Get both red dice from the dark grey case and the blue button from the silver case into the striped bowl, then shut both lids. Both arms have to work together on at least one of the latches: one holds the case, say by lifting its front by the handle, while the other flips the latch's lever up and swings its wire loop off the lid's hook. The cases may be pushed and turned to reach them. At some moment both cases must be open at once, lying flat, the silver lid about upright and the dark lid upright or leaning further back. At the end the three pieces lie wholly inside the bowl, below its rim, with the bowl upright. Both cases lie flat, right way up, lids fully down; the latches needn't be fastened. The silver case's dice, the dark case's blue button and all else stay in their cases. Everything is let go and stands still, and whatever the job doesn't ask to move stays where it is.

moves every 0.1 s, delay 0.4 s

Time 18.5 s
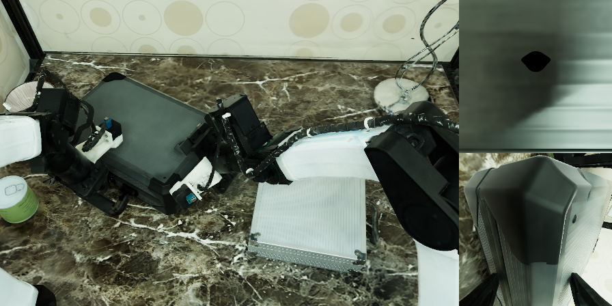C553 R478661366435565539444424533079 L433671357514596523585501447025

R508508498498502496500 L500501500500499499509
R508508498498502496500 L497504496
R508508498498502496500 L496505495
R507508498498502496500 L497505495
R507508498498502496500 L499499500505499497500
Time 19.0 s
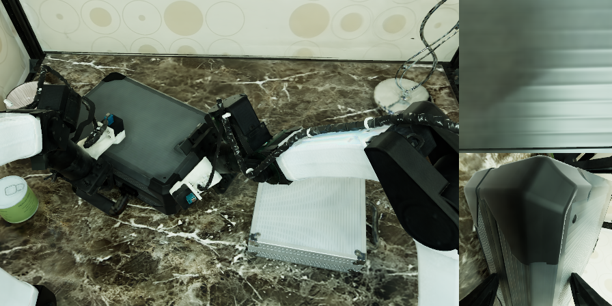C553 R478661366435565539444424533079 L434669359516595525584500446039

R508508498498502496500 L501492505513500493500
R508508498498502496500 L501487506518500490500
R508508498498502496500 L501481509521500489500
R508508498498502496500 L502483511519500491500
R508508498498502496500 L503487510516501493500
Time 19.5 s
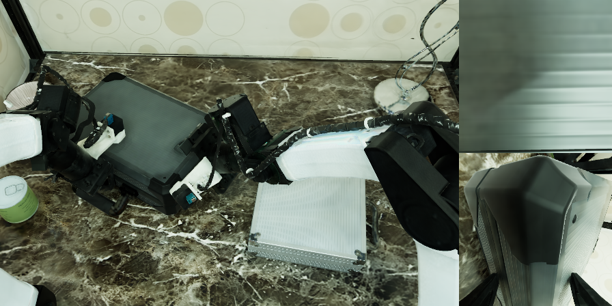C553 R478661366435565539444424533079 L434670359518595527585499447040

R508508498498502496500 L505493510511501495500
R508508498498502496500 L505497509506501497500
R508508498498502496500 L503498508504500498500
R508508498498502496500 L502500505
R508508498498502496500 L501501503
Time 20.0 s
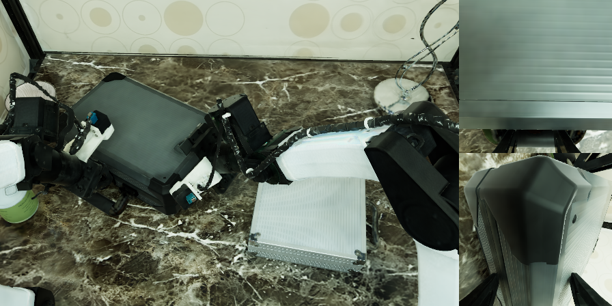C553 R478661366435565539444424533079 L435666360527585545586499449040

R508508498498502496500 L501502502
R508508498498502496500 L502502502
R508508498498502496500 L502502502
R508508498498502496500 L501502502
R507508498498502496500 L501501502
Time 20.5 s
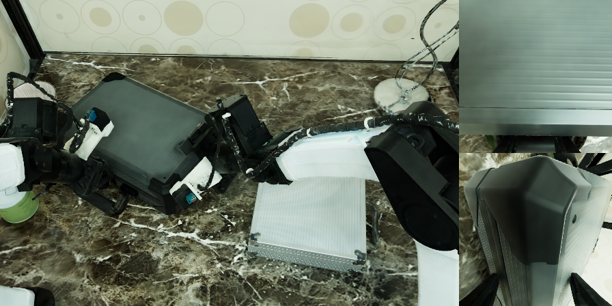C553 R478661366435565539444424533079 L435665362529583548586500449040

R507508498498502496500 L501499502
R508508498498502496500 L501498502
R508508498498502496500 L500498502
R508508498498502496500 L500498502
R508508498498502496500 L500498502
R508508498498502496500 L501498502
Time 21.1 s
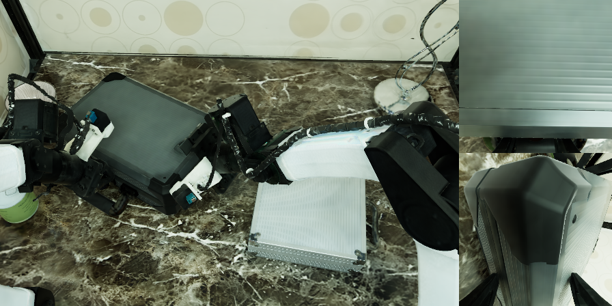C553 R478661366435565539444424533079 L435665362529583548586499450040

R508508498498502496500 L500499502
R508508498498502496500 L500499502
R508508498498502496500 L500498502
R508508498498502496500 L501499502
R508508498498502496500 L501499502
R508508498498502496500 L501499502
R507508498498502496500 L500499502
R507508498498502496500 L500499502
R508508498498502496500 L500499502501501500495
R508508498498502496500 L501498502501501500495
R508508498498502496500 L500498502501501500495
R508508498498502496500 L500498502501500501495
R508508498498502496500 L499498502501500501495
R508508498498502496500 L499498502501500501495
R508508498498502496500 L498498502501500501495
R508508498498502496500 L498498502501500501495
R508508498498502496500 L498498502501500501495
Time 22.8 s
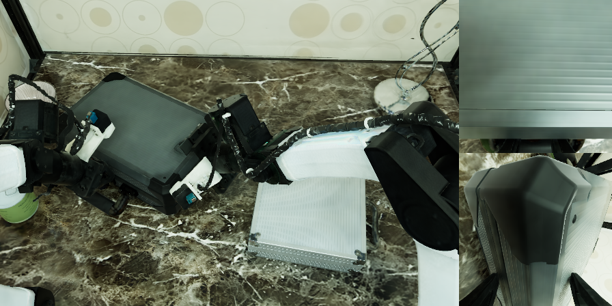C553 R478661366435565539444424533078 L436666362530583547586498449032

R508508498498502496500 L499498501501500501495
R508509498498502496500 L499498501500500501495
R508508498498502496500 L499498501500500501495
R508508498498502496500 L499498501500500501495
R508508498498502496500 L497497496500500500509
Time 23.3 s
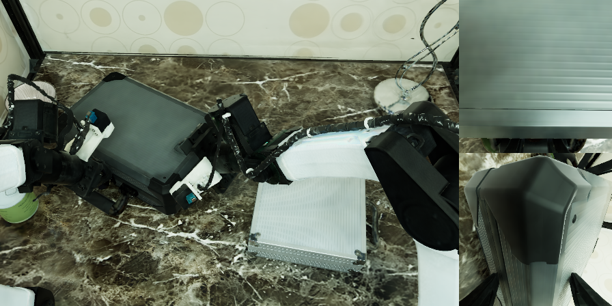C553 R478661366435565539444424533078 L435666362530583548586499449025

R507509498498501496500 L496497491
R507508498498501496500 L494497487
R507508497498501496500 L493497484
R507508497498501496500 L492500482
R507509497498501496500 L491504480
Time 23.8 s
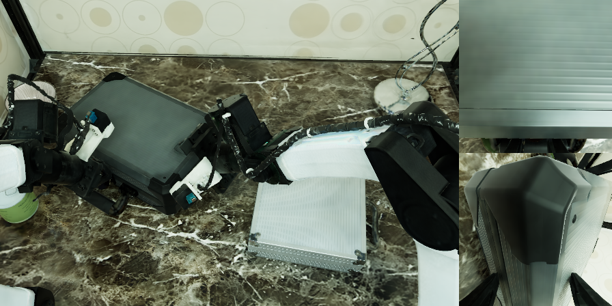C553 R478661366435565539444424533078 L435666362530583548586499449025

R507508497498501496500 L490508479496499502500
R507508497498501496500 L489512477494498502500
R508508498498502496500 L488514476493497503500
R508509498499502496500 L488516475493497503500
R507508498499502496500 L488516476492497503500
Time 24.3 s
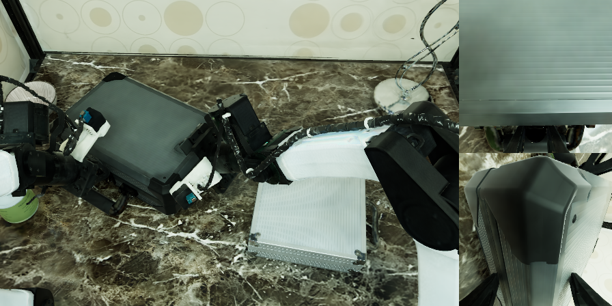C553 R478661366435565539444424533078 L435663361533579552585500447025

R507508498499502496500 L489516477491497503500
R508508498498502496500 L491516479491497503500
R508508498498502496500 L491516479491496503500
R508508498498502496500 L491516479491496503500
R507508498498502496500 L491516480491496504500
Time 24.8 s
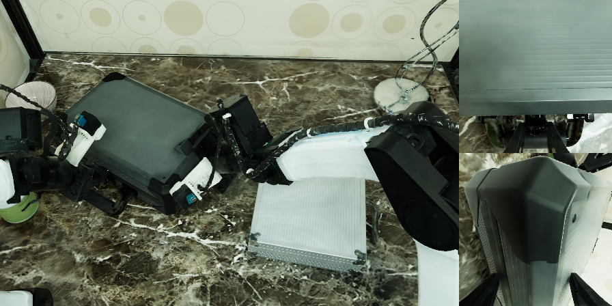C553 R478661366434565539445424533078 L434662360534577554584500446025

R507508498498502496500 L492516481491497503500
R508508498498502496500 L493515483491497503500
R508508498498502496500 L495513486492498502500
R508508498498502496500 L496511488493498502500
R507508498498502496500 L496509490494498502500
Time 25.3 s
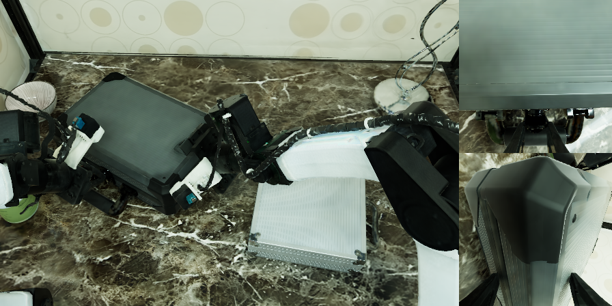C553 R478661366434565539445424533078 L433663358534577554584500446025

R508508498498502496500 L497508492494498501500
R508508498498502496500 L499506494496498500500
R507508498498502496500 L505499502
R507508498498502496500 L510493509504503496500
R508508498498502495500 L510491511505504496500
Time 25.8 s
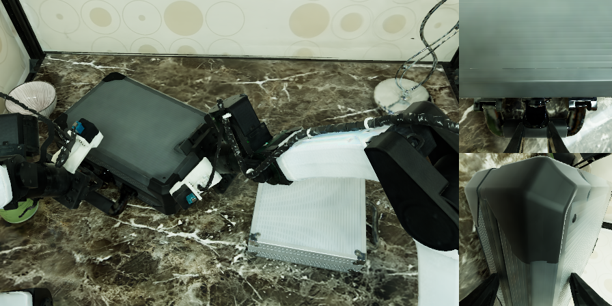C553 R478661366434565539445424533078 L431666355530581550586501448024

R508508499498502496500 L509491510505503496500
R508508498498502496500 L508491510505503496500
R507508498498502496500 L506491509505502497500
R507508498498502496500 L503493507504501498500
R508508498498502496500 L502495505
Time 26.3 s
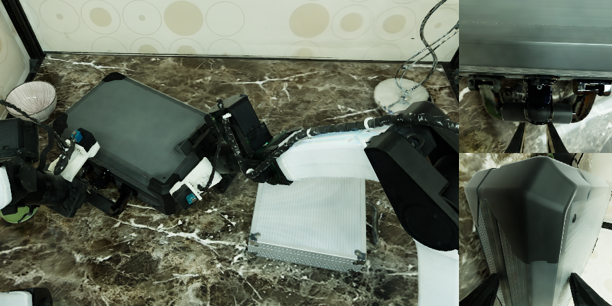C553 R478661366434565539445424533078 L429669352526585545587500451024

R508508498498502496500 L500496504
R507508498498502496500 L499498502
R507508498498502496500 L499498501
R508508498498502495500
R508508499498502496500
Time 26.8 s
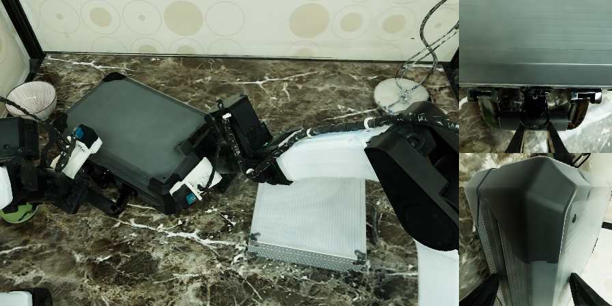C553 R478661366434565539445424533078 L431667354530582548586499449024

R508508498498502496500
R508508498498502496517 L499501499499500500517
R507508498498502496517 L499501499499500500517
R506506499499502496510 L499501499499500500509
R504503500 L500502498
R504503500 L500502498
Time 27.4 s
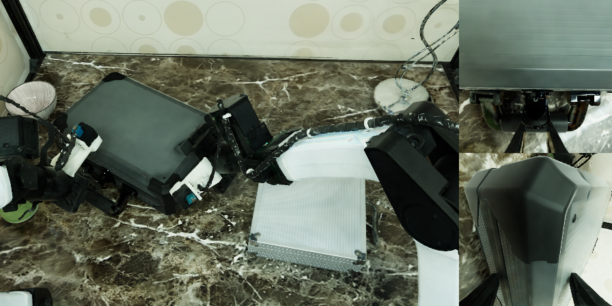C553 R478662366435565539444424533081 L431666355530582549586499449027

R504502501 L500502498
R508496497499501497500 L503498504
R512490494498501497500 L506495511
R515483491498501497500 L507492516500500501486
R515476490 L508492517500500501486
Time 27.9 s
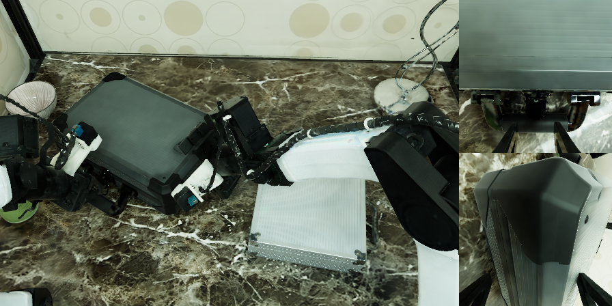C553 R479663365436566538443425534094 L431666355530582549586499449040

R511471492 L504498513500498501493
R506467495503499502500 L501502508
R502465499504499504500 L499505505500497501500
R498463503506499506500 L499504506
R495461506507499508500 L498503506
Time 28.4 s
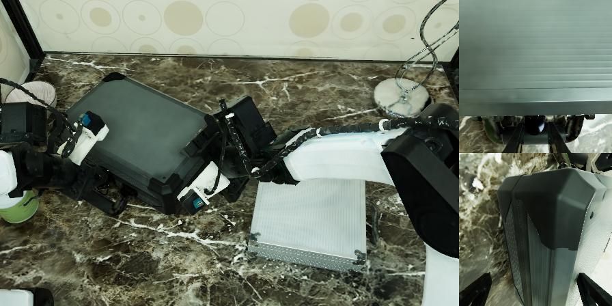C553 R484662362440572536439431539094 L434663360532582548584499446027

R492458508509499510500 L498503505
R490454511510499512500 L498503505
R487448514512499513500 L499504504
R485445516513499514500 L499504504500499502500
R484447517513499514500 L499504503
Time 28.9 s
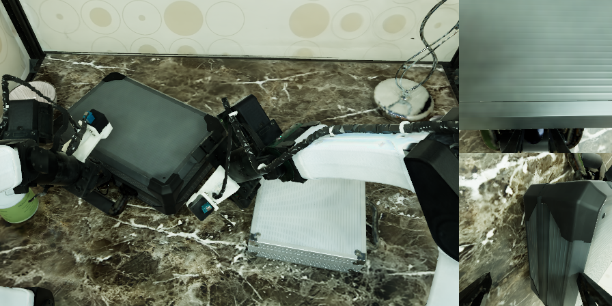C553 R489662357446578531434438543094 L435664361532582547585498447027

R483449518513499514500 L498503502
R482451518513499514500 L498501503
R482451519513499515500 L497500503
R481450519514499515500 L497500503
R481450519514499515500 L498500503
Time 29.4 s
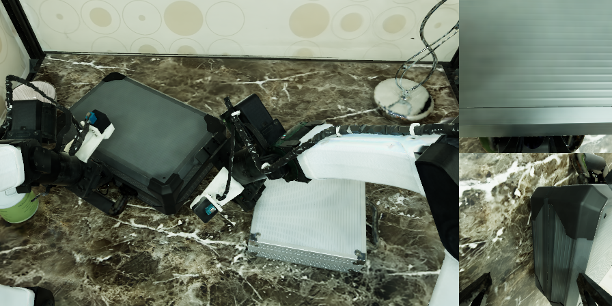C553 R490661355447580529433440544094 L436666361531583547585498447027

R481454518513499514500 L498500502
R483463517511499512500
R486475513508499509500
R489485509505499507500
R492491504503499505500
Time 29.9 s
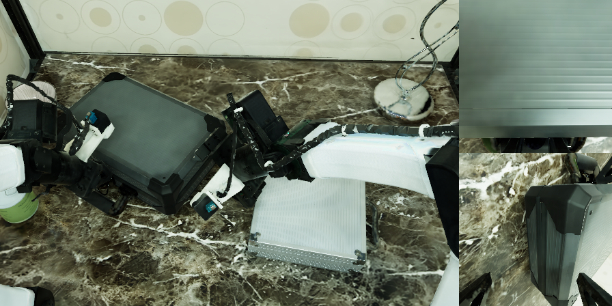C553 R490656356445577532435436542094 L435666362530583548585499448027

R495494502502499503500
R497497501
hold
hold
hold
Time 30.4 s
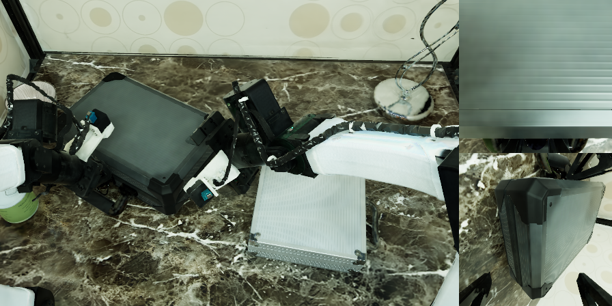C553 R487649360439569538441428536094 L435666362530583548585500448027

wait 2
R498495499498502507500 L501500500500500499474
R497489499496504514500 L501500500500500499474
R498486499493506519500 L501500500500500500491
R501487497491508520500 L501500500500500500493
R502488497490509521500 L500500500500500500493
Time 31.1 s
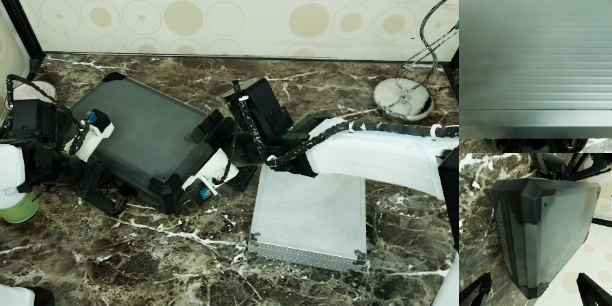C553 R486648360437568538442427535094 L435666362530583548585500448018

R501489496489509521500 L499500500500500500492
R502489496488510521500
R502489497488510521500
R503495497490508515500 L501492498499500500492
R504501497492506508500 L501485495497500500492
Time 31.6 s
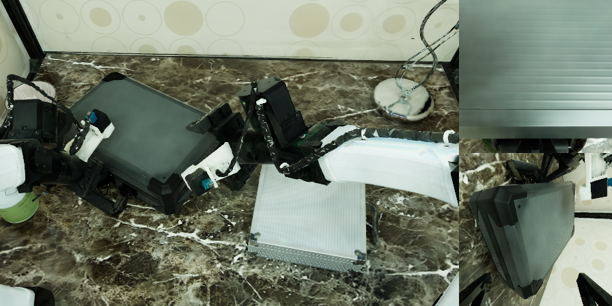C553 R486643360427556540461418543094 L435666362530583548585499448009

R503503498495504504500 L501476497
R504505498496502502500 L502468499
R504506497497502501500 L504462501
R504507497497501500500 L505458503502500498492
R504507497497501500500 L507455506504500497492
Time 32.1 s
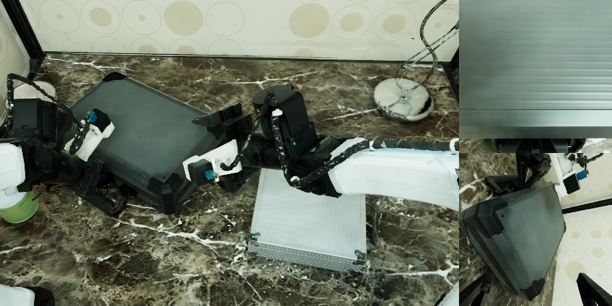C553 R486640360422546542480417553094 L435665362529583547585499448009

R504507497497501500500 L508454509505500496492
R504506498 L508455511507500496492
R502503499 L508456513508500496492
L508459514509501495492
L507460515510500495492
